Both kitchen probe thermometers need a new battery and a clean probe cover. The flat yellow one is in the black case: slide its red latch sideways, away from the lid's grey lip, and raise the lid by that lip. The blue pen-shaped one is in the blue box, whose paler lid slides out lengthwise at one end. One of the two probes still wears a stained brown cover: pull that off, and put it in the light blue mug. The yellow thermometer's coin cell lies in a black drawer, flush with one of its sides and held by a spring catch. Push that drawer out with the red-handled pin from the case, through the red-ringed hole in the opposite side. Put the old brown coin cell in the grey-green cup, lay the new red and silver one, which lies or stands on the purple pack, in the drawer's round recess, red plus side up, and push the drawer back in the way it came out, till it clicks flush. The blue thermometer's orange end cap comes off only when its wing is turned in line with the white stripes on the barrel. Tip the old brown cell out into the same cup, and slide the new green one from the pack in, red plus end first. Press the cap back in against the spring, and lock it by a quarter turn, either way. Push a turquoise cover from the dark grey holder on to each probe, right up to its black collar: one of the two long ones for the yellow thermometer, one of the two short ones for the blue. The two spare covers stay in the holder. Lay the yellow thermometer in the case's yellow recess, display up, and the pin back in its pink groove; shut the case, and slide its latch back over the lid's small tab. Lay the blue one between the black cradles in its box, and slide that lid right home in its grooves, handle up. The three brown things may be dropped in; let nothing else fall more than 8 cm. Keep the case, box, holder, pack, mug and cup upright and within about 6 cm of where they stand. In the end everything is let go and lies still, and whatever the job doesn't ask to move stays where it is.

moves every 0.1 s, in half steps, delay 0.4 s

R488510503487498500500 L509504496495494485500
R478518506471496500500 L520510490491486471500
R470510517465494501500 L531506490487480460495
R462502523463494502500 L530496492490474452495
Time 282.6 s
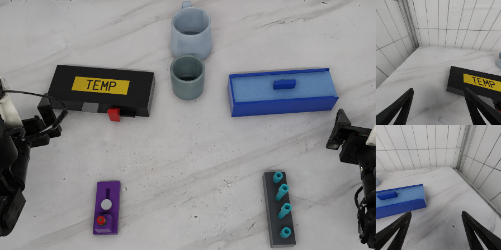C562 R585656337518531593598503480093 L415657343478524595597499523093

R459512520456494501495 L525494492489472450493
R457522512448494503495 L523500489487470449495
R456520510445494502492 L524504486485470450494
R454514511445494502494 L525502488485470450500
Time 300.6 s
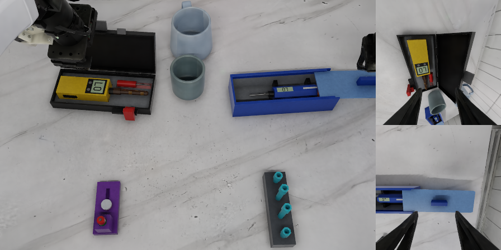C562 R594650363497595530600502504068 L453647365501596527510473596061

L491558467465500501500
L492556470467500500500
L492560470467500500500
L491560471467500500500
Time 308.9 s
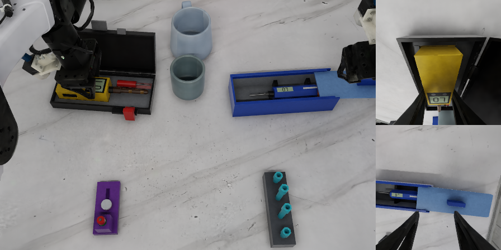C562 R582651359491593536599504514064 L452668360509600497508503600044

R406466485528480513495 L501450493
R408466484528480513500 L499464494
R408466484528480513494 L501464497508500498500
R409468481529482515500 L502466504510500497500
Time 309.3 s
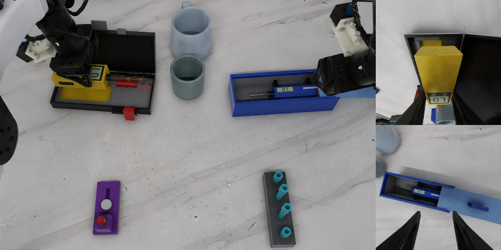C562 R568650355483588543596505527059 L452659362509600501508499600044

R409466481529482515500 L502470504510500497500
R407466482529482515495 L515460504516508497500
R408462484529480515495 L529450504523514493500
R410464483529482515500 L538440506529518491500
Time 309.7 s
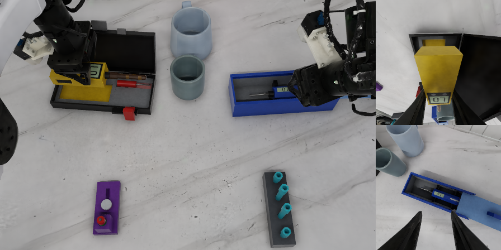C562 R554648352474583549592506539052 L452657362509600500508500600044

R411464481527482516500 L548428508537522489500
R410464479528482517500 L556424511539524488500
R414462482527482516500 L556428511539526488500
R414464479527482516495 L562426514542528486500
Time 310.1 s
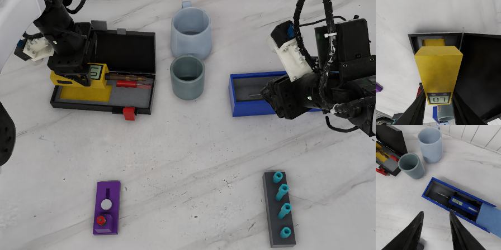C562 R539647348464576554586505550047 L452657361510599501511498599044

R416464478527482514495 L566426513546532485500
R444472485519490513500 L572422512549534483500
R473474495513496509500 L577416516554536483500
R495478504511502508500 L580418519558538481500
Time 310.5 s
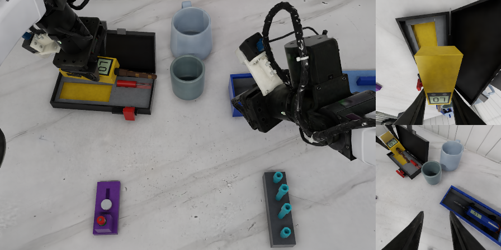C562 R525646344454569555579503561046 L458651360515598512521485597044

R501482502507504505500 L579422522558538481500
R503484501507504505500 L578428520557538479500
R503486501504504505500 L581430521559538479500
R504486500504504505500 L583432520560538478500
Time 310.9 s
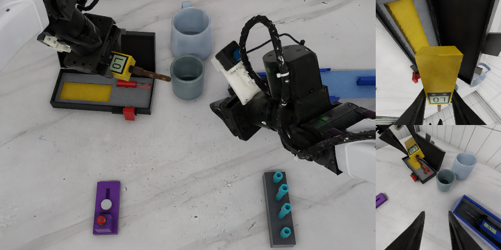C562 R516645342447564556574502567042 L467647358523594523534470589044

R503486501504504505500 L583432520560538478500
R503488501504502505500 L565430524553528481500
R501492502 L560428524551526482500
L555426522550524480500
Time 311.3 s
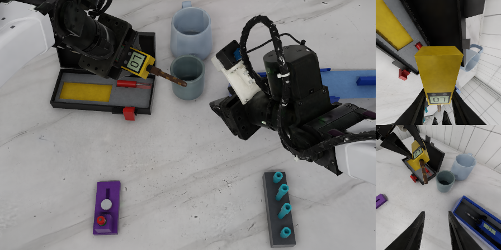C562 R516644342447563557574502567042 L475646357534588533545453576044

L554428516549524481500
L548428512543520484500
L544426514541518485500
L539428512539516484500
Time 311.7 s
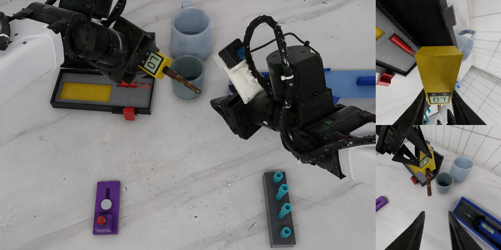C562 R516643342447561559575502566042 L482647357544581540552441562044

L538430510537516485500
L537432509537516485500
L539430508537516485500
L532432507532514487500
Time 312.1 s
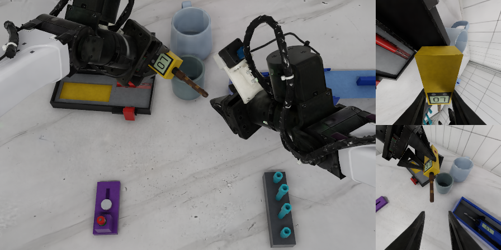C562 R516643342447561559575502566042 L486647357549576543554435554044

L525434506527510487500
L520432508525508488500
L518432509525506488500
L518434509525506488500
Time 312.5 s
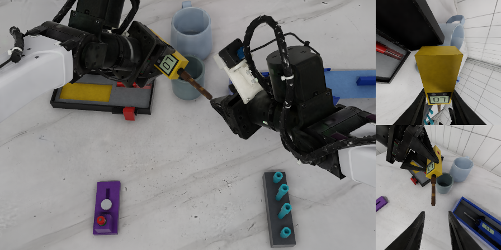C562 R516643342447561559575502566042 L489648357553573544555431547044

L518434509526506490500
L518434509526506490500
L517438507523506489500
L513452509520504490500
L509476509513502494500
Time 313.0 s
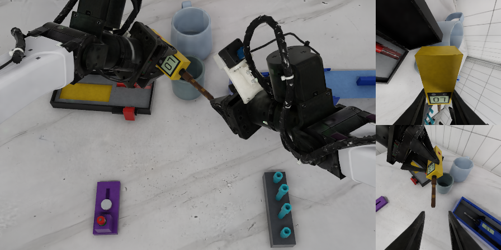C562 R516643342447561559575502566042 L490647357554572544555430546044

L503496507
L502506504
L501508502
L501506502
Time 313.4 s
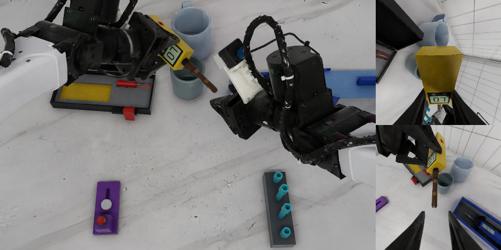C562 R516643342446561558575502566042 L491640358558565549553424538044

L500508500
L498508501
L498508501
L498508501
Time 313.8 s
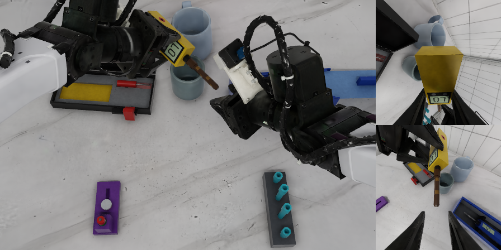C562 R516643342446561558575502567042 L492639359559563551552423536044

L498508501
L498508501
L498508501
L498508501
L498508501
L498508501
L500506500
L500506500
L498506501
R488496512501502502500 L498506501
R480490523500502504500 L498506501
R479490526
R475486532
R474488530
R474488530
R479492521
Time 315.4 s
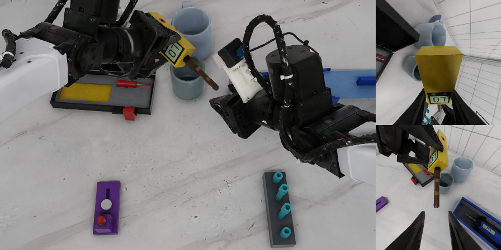C562 R515643343446561558575502566042 L492640359559564550552423536044

R482494518
R482496518
R479496521
R480496523
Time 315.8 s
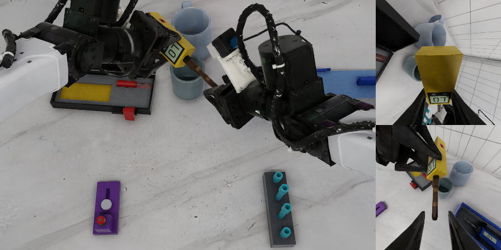C562 R513641347446560559575503566042 L492640359559564550552423536044

R482496522
R486496518
R491498513
R494500510
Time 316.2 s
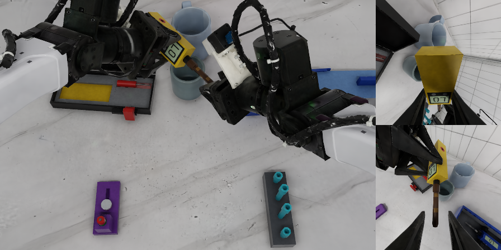C562 R511641348445560559575503567042 L492640359558564550552423536044

R494500510
R492500511500504500495
R492500511500504500495
R493500508500504500490
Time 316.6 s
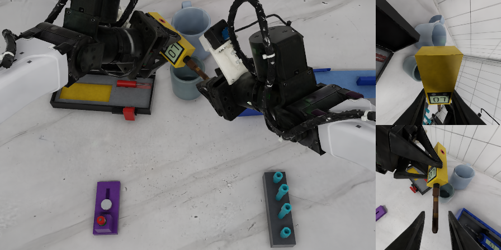C562 R510640349445560559575503567042 L492640359558564550552423536044

R498500505500502500490
R499498503501502502490
R499498503501500502490
R501498502500500500490
R499498503500500500490
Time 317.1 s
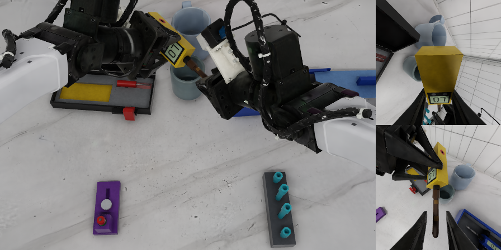C562 R509641350446560559575504566032 L492640359558564550552423536044

R501498502502500499491
R500500500500500500493
R502502499500500500495
R503502501500500500495
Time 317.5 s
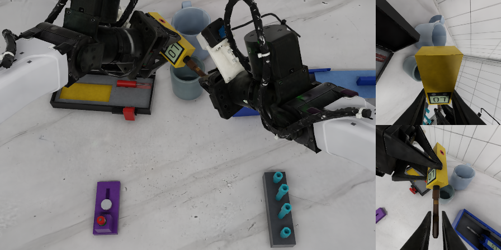C562 R509640350446560559576504565017 L492640359558564550552423536044

R503502501500500500495
R503502501500500500505
hold
hold
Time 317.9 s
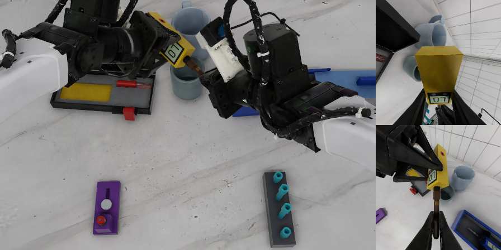C562 R508640350445559559575504566010 L492640359558564550552423536044

hold
hold
R505504493
R511504486
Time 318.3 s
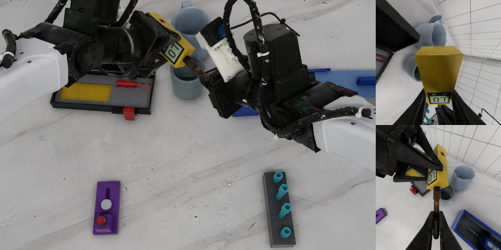C562 R508640350445559559575504566010 L492640359558564550552423536044

R518506478
R524506471
R537504458 L504494503
R547502451 L502490504
R538500459 L503490505
R534498464 L503488505
R529498468 L504490503
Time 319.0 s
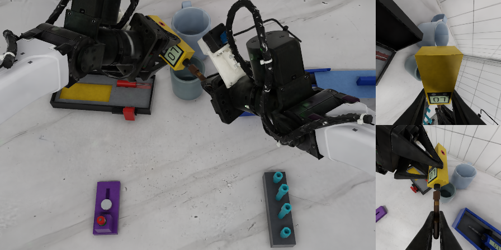C562 R509642349445559559575504566010 L492641358558565549553424538044

R532500465 L504490503
R526498472 L502490504
R522498476 L502492504
R520498477 L501492502
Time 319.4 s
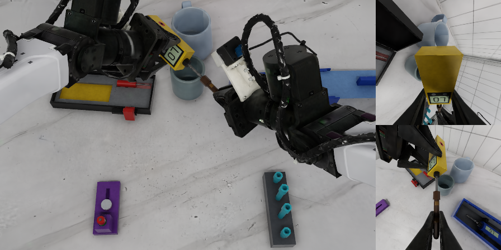C562 R515643342446560559576504565010 L492641358558565550553424537044

R519500475 L503492501
R520500477 L501494502
R518498478 L501494502
R516498477 L501494502
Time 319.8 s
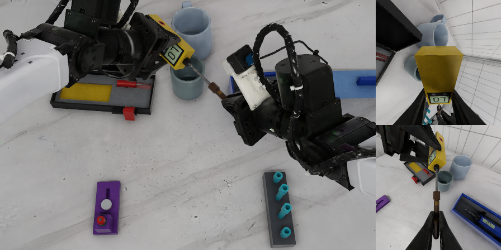C562 R518643339446559559576504565010 L492641358558565550553424537044

R512492479 L502494499
R507492481 L502496499
R505492487 L500496500
R503494488 L500496500
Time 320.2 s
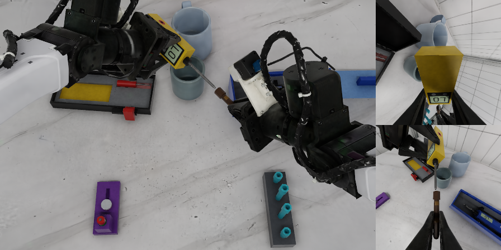C562 R521644337447560560576504564010 L492641359558564550553423537044

R503494488 L500496500
R500494487
R500494487
R501494488
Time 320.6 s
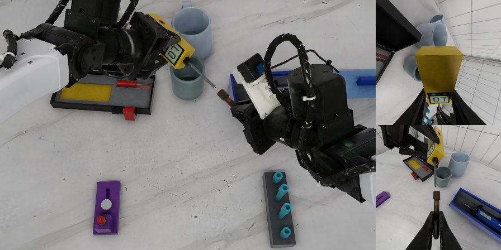C562 R522644336447560560577504564010 L492641359558564550553423537044

R501496493
hold
hold
hold
hold
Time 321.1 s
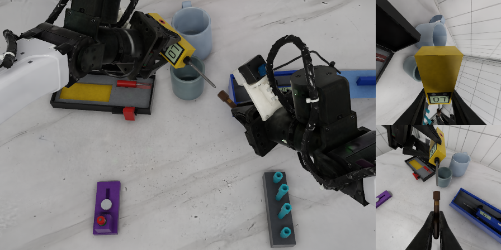C562 R522643335446559560576504565010 L492640359558564550553423537044

hold
hold
R521494521506500504500 L500496500
R542490542512500507500 L501496502503502501500
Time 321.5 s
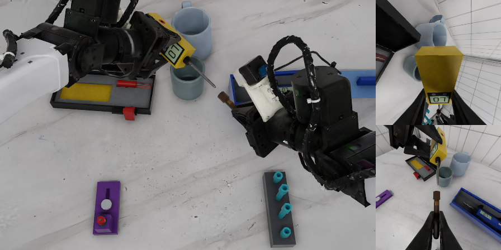C562 R522643335445559559575504566010 L492640359558564550553423537044

R543488544515500508500 L501496502
R515484559519500511500 L500492491510506502500
R490486571519498513500 L501488479518512505500
R481484589520500515500 L501484471527516505500
R484470577521502512500 L502486472522514505500
R478454584527504514500 L506484471524516504500
